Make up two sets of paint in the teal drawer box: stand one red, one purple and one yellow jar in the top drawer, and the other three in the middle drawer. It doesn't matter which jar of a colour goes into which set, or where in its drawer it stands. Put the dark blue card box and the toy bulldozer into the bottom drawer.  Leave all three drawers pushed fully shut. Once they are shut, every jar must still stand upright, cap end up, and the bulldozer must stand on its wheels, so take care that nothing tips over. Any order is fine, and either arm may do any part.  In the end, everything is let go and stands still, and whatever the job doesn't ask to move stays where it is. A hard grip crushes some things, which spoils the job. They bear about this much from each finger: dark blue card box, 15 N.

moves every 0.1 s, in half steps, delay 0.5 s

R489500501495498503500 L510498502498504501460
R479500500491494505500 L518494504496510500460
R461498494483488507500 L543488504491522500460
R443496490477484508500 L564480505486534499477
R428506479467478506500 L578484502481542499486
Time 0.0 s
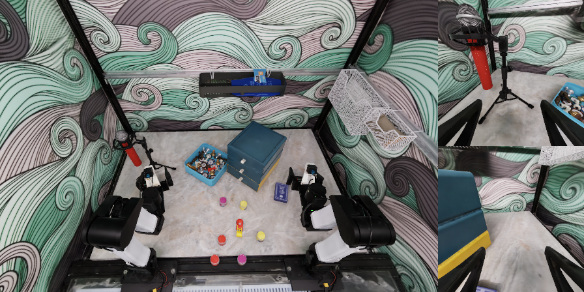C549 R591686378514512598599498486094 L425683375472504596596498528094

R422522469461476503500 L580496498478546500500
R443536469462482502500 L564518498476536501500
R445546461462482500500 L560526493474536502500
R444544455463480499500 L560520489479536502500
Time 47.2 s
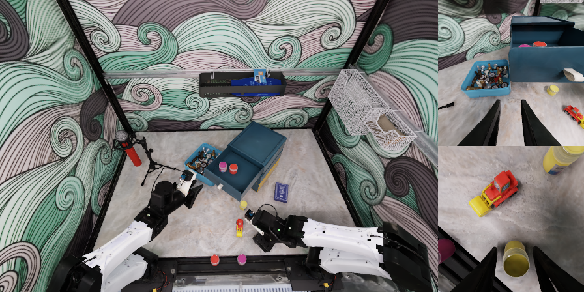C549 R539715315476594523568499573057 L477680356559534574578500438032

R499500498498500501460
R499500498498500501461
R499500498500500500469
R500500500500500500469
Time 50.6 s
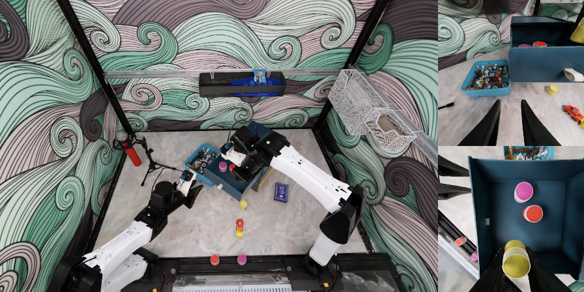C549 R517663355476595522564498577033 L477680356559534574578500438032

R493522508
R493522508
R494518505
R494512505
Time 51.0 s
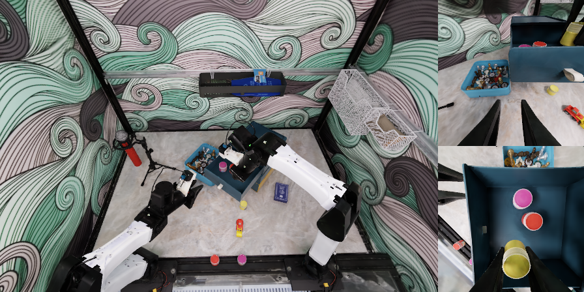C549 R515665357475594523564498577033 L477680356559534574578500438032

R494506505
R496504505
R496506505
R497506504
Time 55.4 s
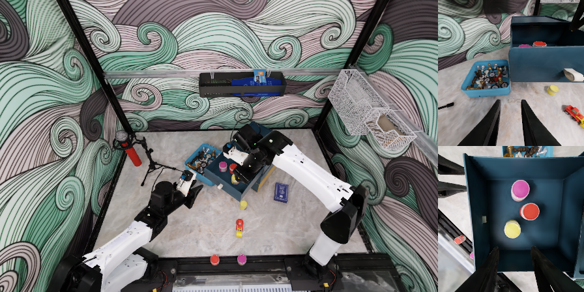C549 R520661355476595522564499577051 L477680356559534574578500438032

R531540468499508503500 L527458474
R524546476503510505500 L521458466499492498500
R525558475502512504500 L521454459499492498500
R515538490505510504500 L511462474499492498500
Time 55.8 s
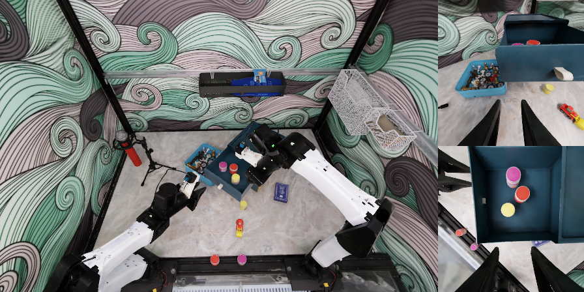C549 R530657348476594523566498575051 L481680353560535572577500436032

R506528499505510506500 L509472486498488501500
R504526503505508506500 L510480493498488501500
R505532497504508503500 L516476492500490500500
R506528499504508503500 L515472494500492500500
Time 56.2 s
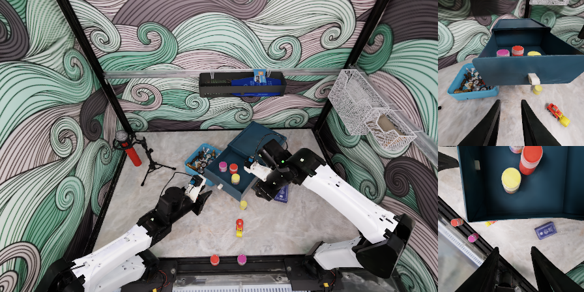C549 R538665339478595521566499575051 L487675346562534570575500434032

R504520503504508503500 L511474499501492497500
R503518505504508503500 L506476499501492497500
R499510507504508503500 L504482500501492497500
R499512507504506503500 L507482505501494497500
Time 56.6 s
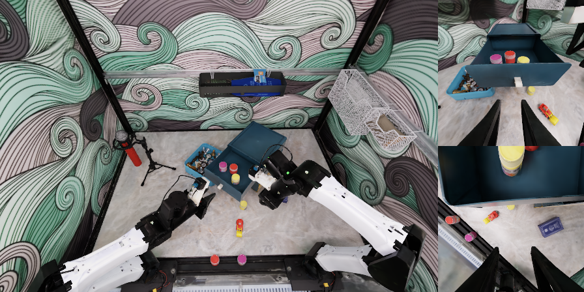C549 R541671335478595522568499573051 L491672342561534571576500435032

R501512506503506501500 L507480510
R502516504501506502500 L511480512
R502514504501506502500 L513476511
R498510505503506501500 L510474511503496496500
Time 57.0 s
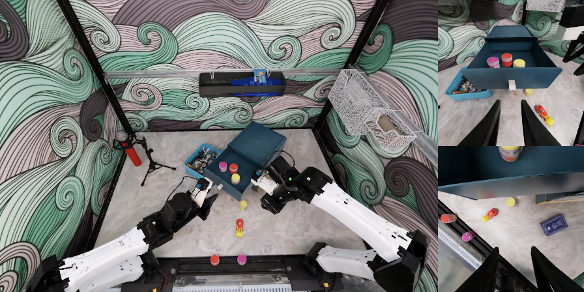C549 R543675333478595522569500572051 L493670341560534572577500436032

R497504508503506501500 L508472507504498495500
R496502509503506501500 L505472506504498495500
R497502511501506502500 L505476504504498495500
R497504511 L505478504504498495500
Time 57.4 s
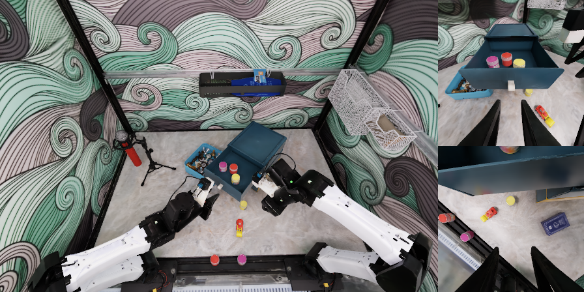C549 R544677332477595522569500572051 L494671341559536572577500437032

R496504509 L505478504504498495500
R495504507 L504480503504498495500
R497504506 L504486503
R500504504 L503492501
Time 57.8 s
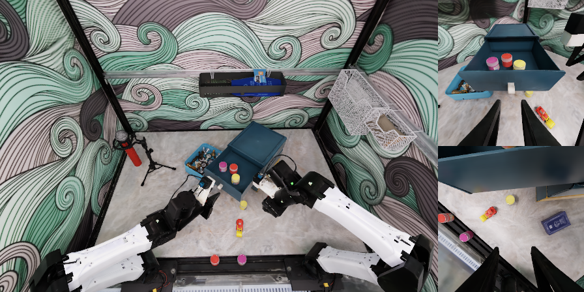C549 R544677332477595523570499571051 L494670342559536572578500437032

R499504503 L501496502
hold
hold
hold
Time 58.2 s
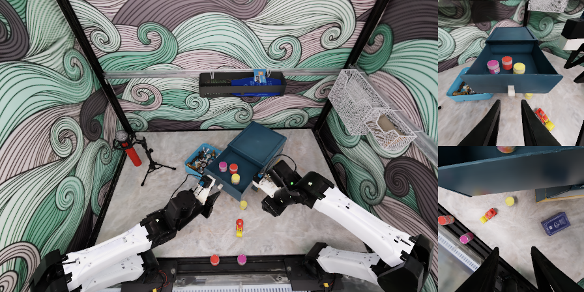C549 R543677333477594524571500570051 L494668342559535573578500437032

hold
hold
L505508504
L508512511
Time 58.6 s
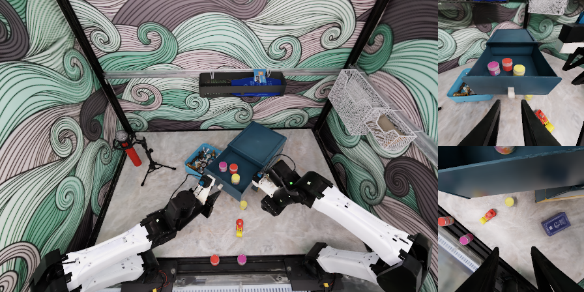C549 R543678333477594524572500570051 L495667342559533574578500438032

L519524524
L526530532
L529524537
L529510539
L531494538503504494500
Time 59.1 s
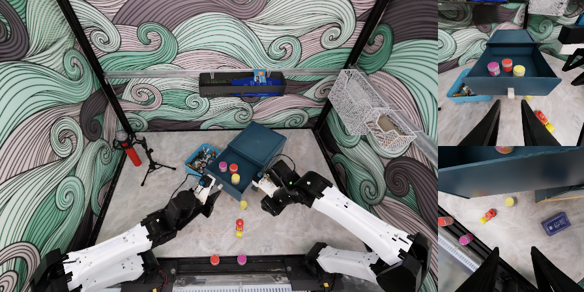C549 R543678333477594524572500570051 L495667343559533574578500438032

L535482540505504493500
L545480551506504495500
L554480560506504495500
L540482547505504497500
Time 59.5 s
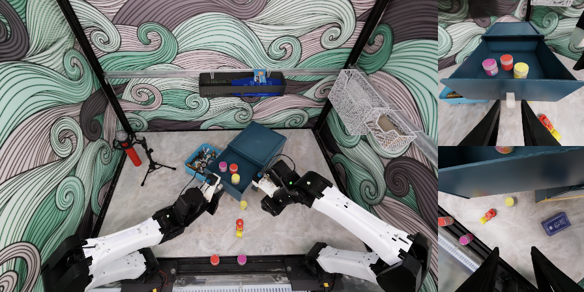C549 R543678333477594524572500570051 L499674348557536574579500439032

L541482548505504497500
L544484554505504497500
L541488548505504497500
L543492552504504498500
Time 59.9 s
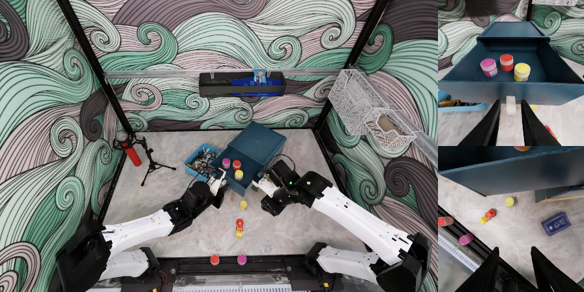C549 R543678333477594524572500570051 L504674355557536574579499439032

L540492549
L539492547
L534494543
L528496535
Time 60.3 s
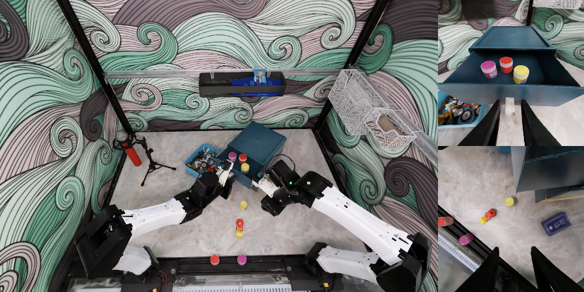C549 R543678333477594524572500570051 L512673363557535574579499439032

L524498533
L517502523
L512506519
L509506518
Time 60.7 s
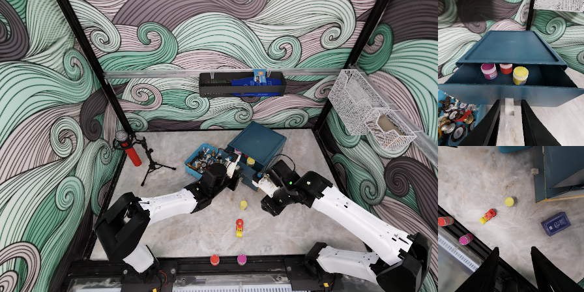C549 R543678333477594524572500570051 L518672371558534574579498439032

L512506519
L511506517
L509508518
L508512516
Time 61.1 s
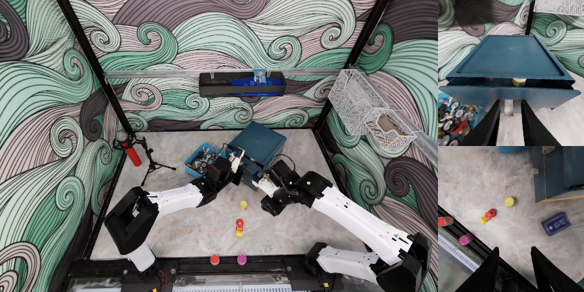C549 R543678333477594524572500570051 L522671375558533574579498439032

L505514513
L503514510
L500514509
L499514507
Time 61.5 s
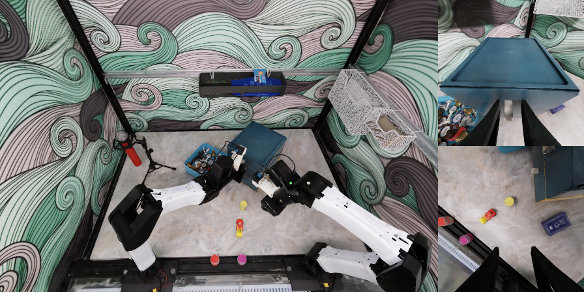C549 R543678333477594524572500570051 L524670378559532574579498439032

L497514506
L497514506
L497514506
L498514505
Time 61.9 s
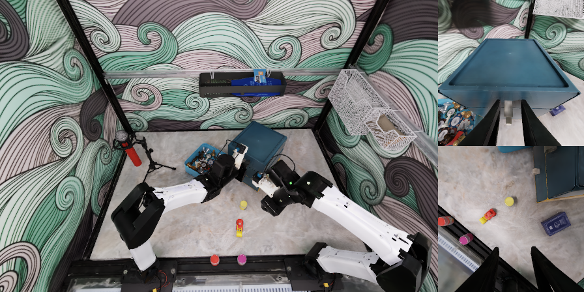C549 R543678333477594524572500570051 L526670379559532574579498438032

L497514504
L498512501
L497508499
L499506498
L499504498
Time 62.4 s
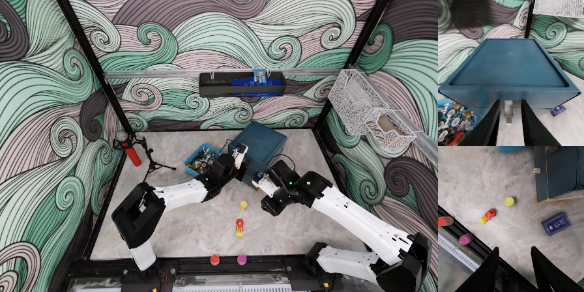C549 R543678333477594524572500570051 L526670379559532574578498438032

hold
hold
hold
L501498497
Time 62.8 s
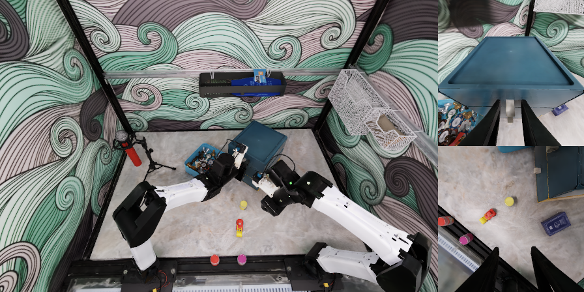C549 R543678333477594524572500570051 L525671380559533574578499438032

hold
hold
hold
L501496497
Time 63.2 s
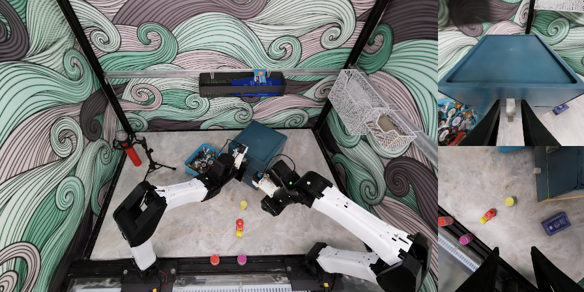C549 R543678333477594524572500570051 L525672380559534573578499438032

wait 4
L492498489
L482498478
L458506463
L438512451
L438508456
L436508464506500495500
L430508474506500495500
L421516474507500496500
L443506482507500496500
R496504502 L444504484507502496500
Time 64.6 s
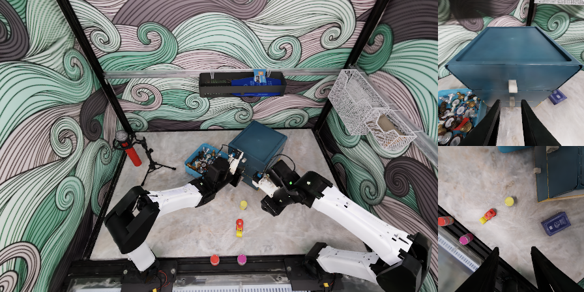C549 R543678333477594524572500570051 L519675374558537572578499438032

R494508505 L440508484507502496500
R490514507 L422518480505502497500
R490512507 L442512485505502497500
R482524514 L446510483505504497500
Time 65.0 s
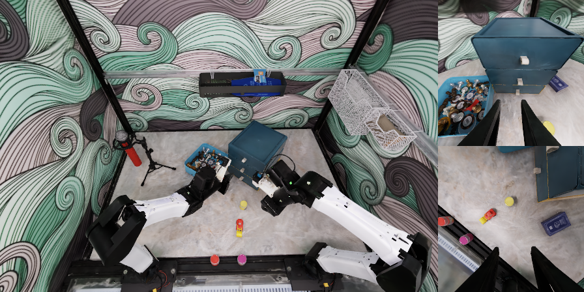C549 R543678333477594524572500570051 L507679369557537573579499439032

R475536518 L443510482507506496500
R470550520 L423520477505504497500
R476544515 L443514482505504497500
R468550521503502501506 L449512480505506497500
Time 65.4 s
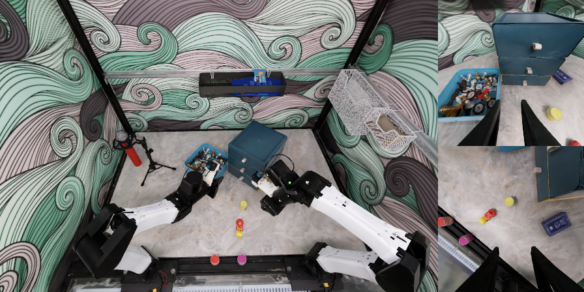C549 R543678334478595523572500570051 L496682367556536574580499440032

R463554529503502501506 L451512480505508497500
R459564530 L443518478504506500500
R469550523 L461512482504506500500
R474540520 L482506482504508500500
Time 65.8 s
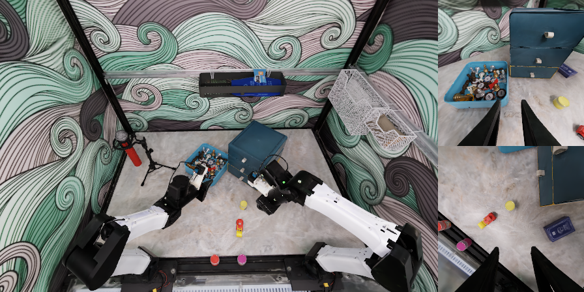C549 R540682336478595523571500570051 L485686365556536575580499441032

R475532518505502504500 L490504485504508500500
R479536516 L486504487504506498500
R481538512 L487506489
R486532507 L490504489
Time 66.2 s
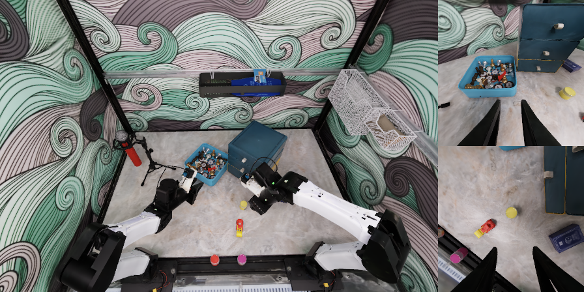C549 R535690339479595522571499571056 L475688363556536575581499441032

R488528507 L493504490
R492524502 L494502492
R495526503 L496502493
R496526500 L498502492
